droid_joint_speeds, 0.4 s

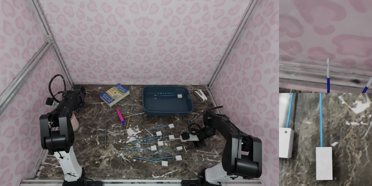R joints -13 86 51 -67 -29 -114, 206 -263 70, -9 52 -85, 99 16 0, 47. L joints 7 107 84 -58 -56 -85, 354 489 154, -3 83 -56, 100 8 6, 26. Camera -133 39 890, 66 -3 -75, -2 -100 3

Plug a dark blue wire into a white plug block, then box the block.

[0.03, -0.01, -0.03, 0.08, -0.02, 0.03, 0.48, 0.03, -0.06, -0.05, 0.15, 0.03, 0.08, 0.71]
